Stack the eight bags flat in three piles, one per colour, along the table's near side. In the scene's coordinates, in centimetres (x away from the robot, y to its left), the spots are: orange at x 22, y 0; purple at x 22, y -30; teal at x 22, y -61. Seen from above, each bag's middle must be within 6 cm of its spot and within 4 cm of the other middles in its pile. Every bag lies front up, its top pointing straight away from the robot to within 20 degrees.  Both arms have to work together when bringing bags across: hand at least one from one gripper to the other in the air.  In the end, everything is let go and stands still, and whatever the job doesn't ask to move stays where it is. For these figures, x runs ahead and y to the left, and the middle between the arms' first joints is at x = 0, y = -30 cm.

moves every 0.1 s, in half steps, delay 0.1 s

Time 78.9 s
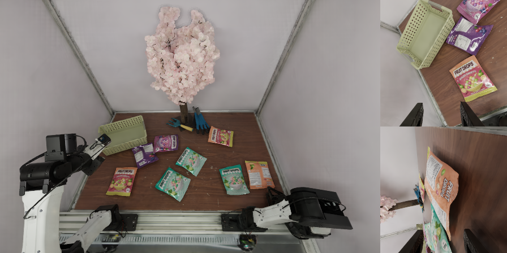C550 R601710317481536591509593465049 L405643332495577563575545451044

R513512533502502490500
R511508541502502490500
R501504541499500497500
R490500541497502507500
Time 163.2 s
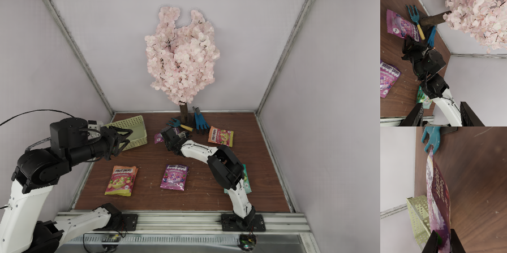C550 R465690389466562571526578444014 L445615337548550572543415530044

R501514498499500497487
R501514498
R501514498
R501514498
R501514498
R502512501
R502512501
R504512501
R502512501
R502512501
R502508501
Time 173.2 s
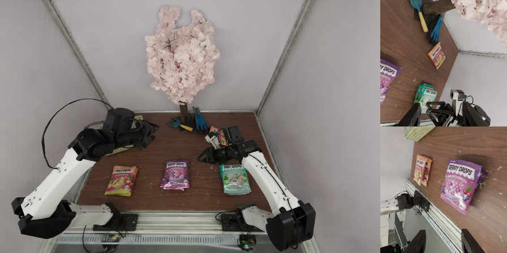C550 R513662335426566514566570526043 L468629353548560564547421540049

R602434450540528434500 L620574576504486495500
R599444458537526441500 L623576575506486496500
R596452465534524447500 L625578574508484497500
R581468481526520457500 L626578572510484496500
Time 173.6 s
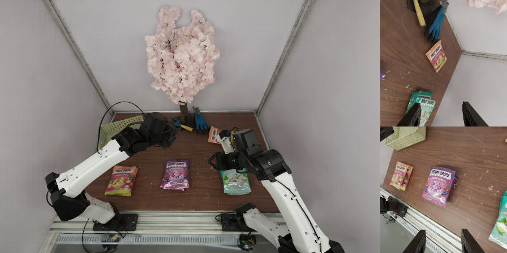C550 R526646326447575539585542533043 L488644363545562564547422542049

R567476488521516463500 L627576570513482494500
R543492500513512473500 L628566573517480490500
R526500506507506481500 L629552576521480485500
R511506511503504488500 L631550576523478479500
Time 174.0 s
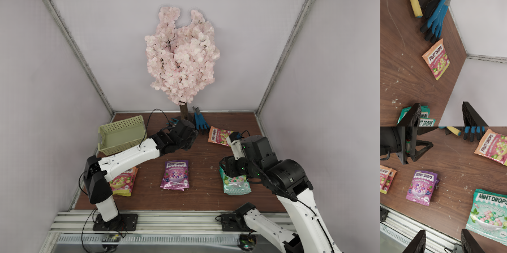C550 R535641322461577551592526531043 L509663373540562568546422543049

R504504512502502494500 L629552576523478475500
R499500513 L625564574523476470500
R497500514 L622572571523476468500
R497500512 L603574561522476468500
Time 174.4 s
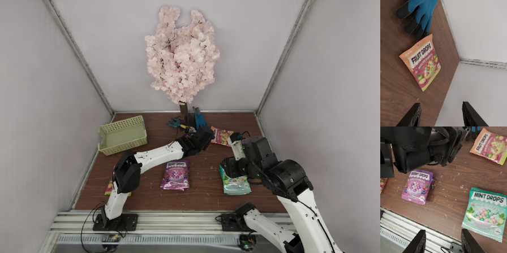C550 R536642322464578552593523530043 L529677384539552576536415540049

R496500511 L588574550520478467500
R496498509 L556560533516482472500
R495498507 L538544524514486476500
R498498506 L518516514511490483500
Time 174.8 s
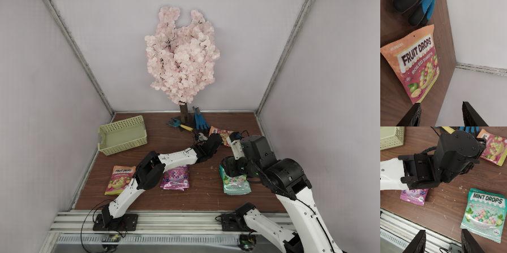C550 R536642323465578552593522530043 L542693391538542582523410536049

L512496507510494487500
L510492502506496491500
L507500499503496497500
L505508498
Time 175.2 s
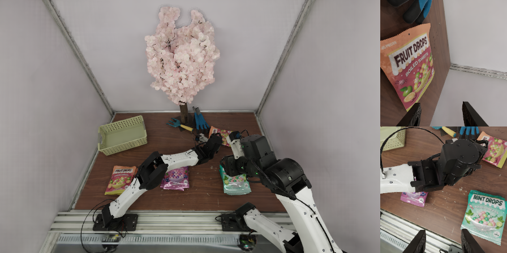C550 R536641324465577553593522530043 L543693393539537585517407533049

L503508497
L506508496
L506510496
L503508499
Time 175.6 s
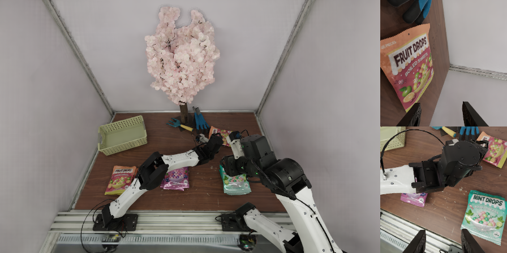C550 R536641324465577553593522531043 L543693392538536585516407532049

hold
hold
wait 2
L508518501
L519538501
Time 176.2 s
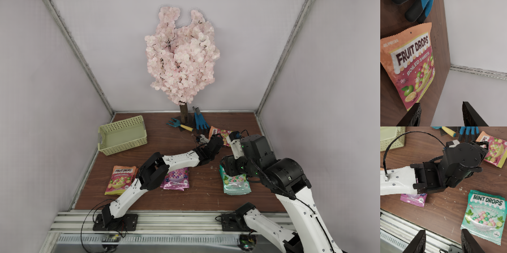C550 R536642324465577553593522530043 L544694392537536585516407532049

L517560500
L510576496
L506568496
L503554499
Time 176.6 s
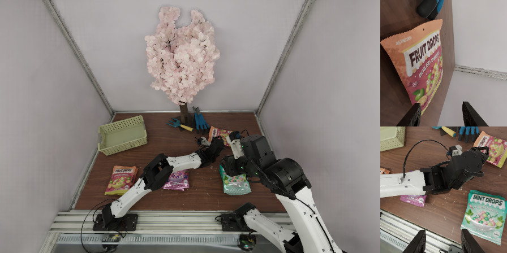C550 R536642324465577553593522530043 L546702393537536585516407533049

L502544501
L500538500
L499534502
L500528504
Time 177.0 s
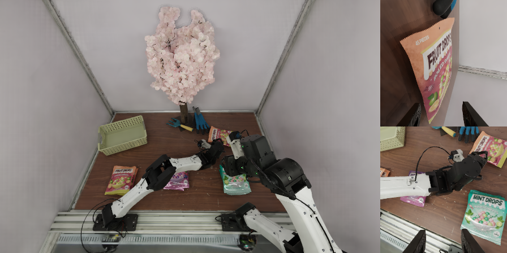C550 R536642324465577553593522530043 L547708393537536586516407532049

L500526506497500501500
L501524507497500503500
L504522512496500505500
L504528517494500509500
